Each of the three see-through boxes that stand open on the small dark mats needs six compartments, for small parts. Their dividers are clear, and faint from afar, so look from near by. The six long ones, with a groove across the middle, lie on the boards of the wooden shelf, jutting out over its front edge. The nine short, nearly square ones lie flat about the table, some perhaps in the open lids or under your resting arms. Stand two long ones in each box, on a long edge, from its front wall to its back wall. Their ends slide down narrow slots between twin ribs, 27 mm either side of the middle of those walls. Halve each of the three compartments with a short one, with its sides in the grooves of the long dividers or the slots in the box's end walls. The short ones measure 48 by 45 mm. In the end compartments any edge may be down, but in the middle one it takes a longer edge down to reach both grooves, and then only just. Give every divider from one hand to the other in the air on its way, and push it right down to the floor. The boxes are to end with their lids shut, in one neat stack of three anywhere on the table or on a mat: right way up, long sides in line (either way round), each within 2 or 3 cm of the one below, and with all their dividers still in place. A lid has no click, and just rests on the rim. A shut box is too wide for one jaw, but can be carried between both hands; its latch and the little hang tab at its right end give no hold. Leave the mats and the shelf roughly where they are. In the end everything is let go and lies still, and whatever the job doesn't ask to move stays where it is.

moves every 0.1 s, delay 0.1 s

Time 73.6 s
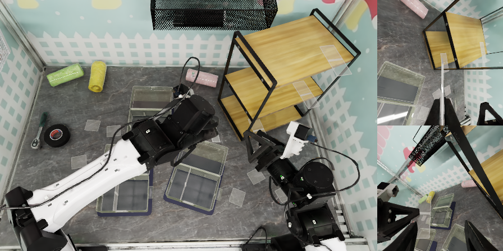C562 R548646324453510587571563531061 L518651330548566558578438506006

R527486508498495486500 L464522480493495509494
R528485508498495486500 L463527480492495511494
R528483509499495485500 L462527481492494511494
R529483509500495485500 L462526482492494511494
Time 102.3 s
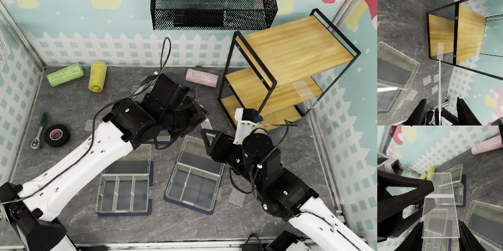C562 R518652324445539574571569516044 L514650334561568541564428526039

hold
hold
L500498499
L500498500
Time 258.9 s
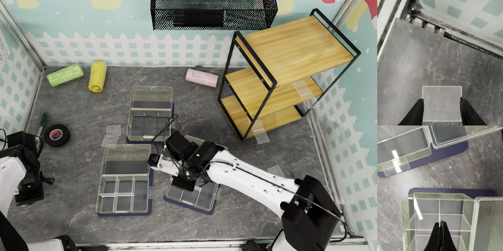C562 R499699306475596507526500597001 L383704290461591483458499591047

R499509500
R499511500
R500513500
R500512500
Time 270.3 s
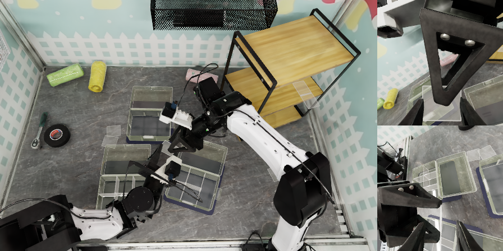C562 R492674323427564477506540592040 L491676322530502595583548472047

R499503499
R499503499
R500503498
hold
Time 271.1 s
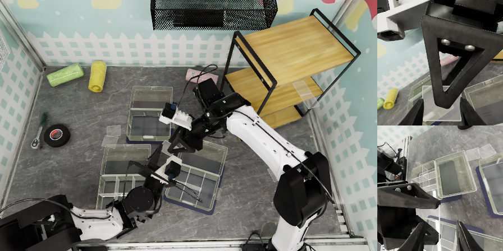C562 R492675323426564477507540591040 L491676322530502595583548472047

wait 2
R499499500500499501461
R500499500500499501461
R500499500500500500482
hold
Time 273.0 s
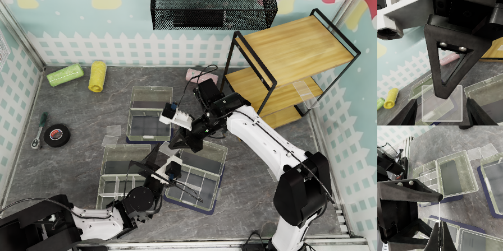C562 R492675323426563476507542591001 L491677321530503595583549472064

L480488466492501499500
R505501498502501497500 L476480476485501498500
R512502495503501493500 L475485489479501501500
R521506488505501487500 L478498498473502507500
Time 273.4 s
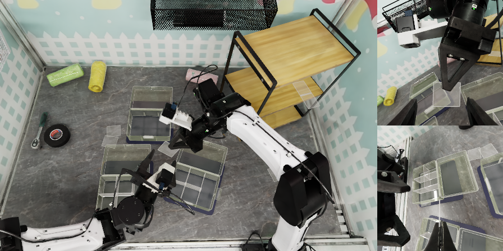C562 R492674323426564477507541591001 L487667313534506594585541467064

R529511482506502481500 L482505500470504510500
R533520477506503476500 L483510496468506511500
R535526476506504473500 L482511493467507510500
R536530476506504471500 L482508491467508509500
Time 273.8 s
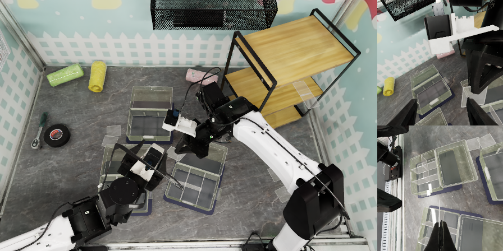C562 R498674317435574482511533594001 L481659315534526590585533458064

R537531478507505470500 L481503489468508507500
R538530479507506469500 L482499487468509505500
R539529480507507469500 L483497486468509504500
R540528481507508470500 L489505486475508504500
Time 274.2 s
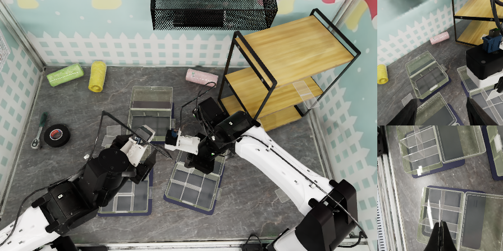C562 R507680308457590490518519597001 L475653317537552577582520446064

R539527483507508472500 L495513484483507504500
R534523488506508477500 L499518483489506504500
R529521493505508482500 L499513488493504503500
R525520496504507486500 L499507493496502501500
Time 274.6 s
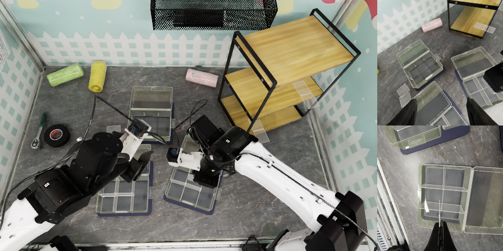C562 R513685302474596496522510597001 L474655315539562568579515441064

R522519496503506489500 L500504495
R518517497503505491500 L500502497
R515514498503505492500
R513513499503504493500
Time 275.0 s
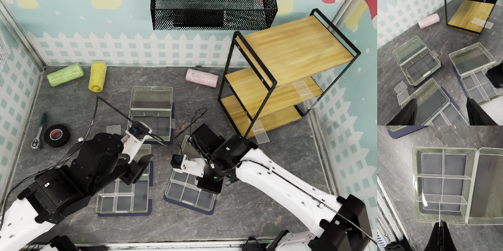C562 R518689300482598499525506597001 L474656313540565565578513439064

R512513499502504493500
R513514498502504494500
R512513498502504494500
R511510499502504494500
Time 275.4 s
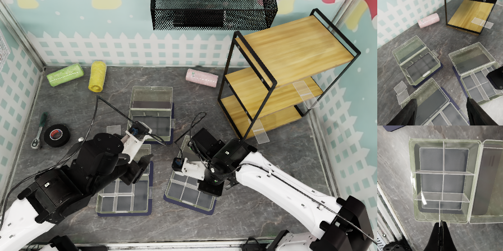C562 R519691299484599500526504597001 L474656313540565565578513439064

R509507502502503495500
R508507502502503496500
R508507502502503496500
R509507502501503496500
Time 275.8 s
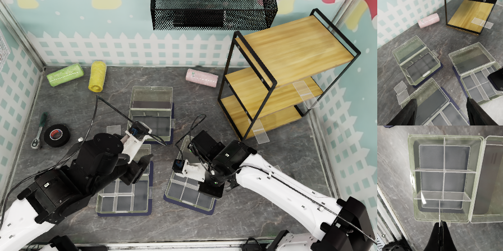C562 R520692299485599501526503596001 L474656313540565565578513439064

R507505501501503496500
R505503501501502498500
R503502501
R502501500
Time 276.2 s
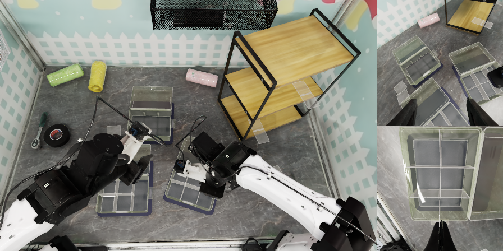C562 R521693299488599502528501596001 L474656313540565565578513439064

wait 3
R502501500
R504503499501499501500
R503503499
R502502499
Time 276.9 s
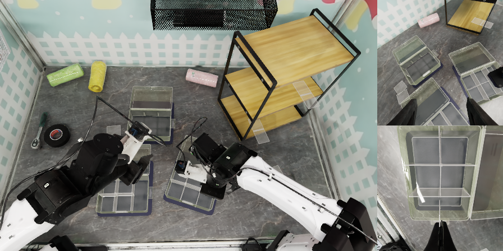C562 R522694298488599503529501596001 L474656313540565565578513439064

hold
hold
hold
hold
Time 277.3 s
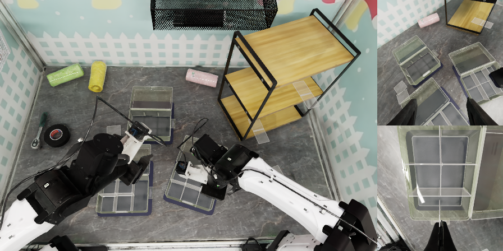C562 R522694298488599503529500596001 L474656313540565565578513439064

R501503501
R501506501
R500508500
R499509500
R499509501
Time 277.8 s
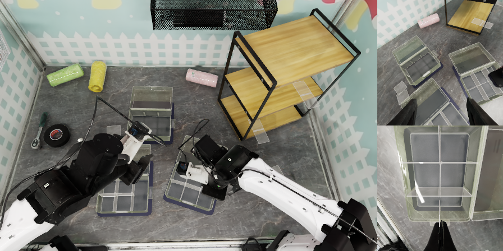C562 R523695299488599503529500596001 L474656313540564565578513439064

R498507501
R498504501
R498502501
R499502501
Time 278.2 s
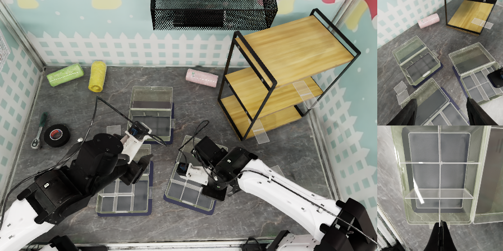C562 R523697299488599504528500596001 L474656313540564565578513439064

R499502500
R499502500
R499502500
R500502500
R499502500
R500502500
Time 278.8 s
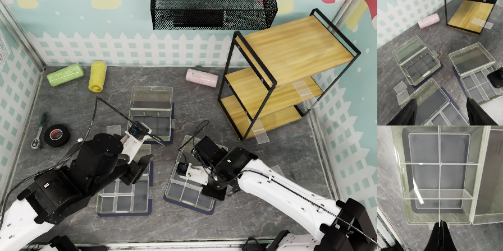C562 R523697299487599504528500596001 L474656313540564565578513439064

hold
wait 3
R497500500
R494499501
R494499501
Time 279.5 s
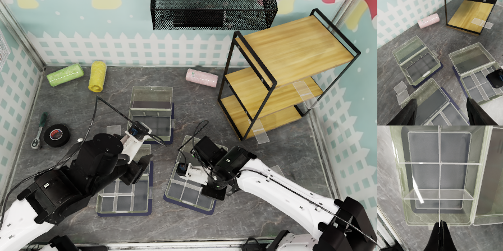C562 R523698299488599503528500596001 L474656313540564565578513439064

R495498502
R496500502501500502500
R497502501501500504500
R499504500503500508500
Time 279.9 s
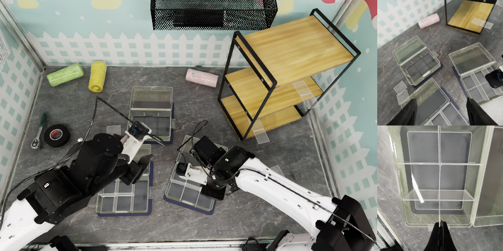C562 R522698299488599503528500596001 L474656313540564565578513439064

R503505497503500511500
R504501497505500514500
R500495500504500511500
R499495500503499506500
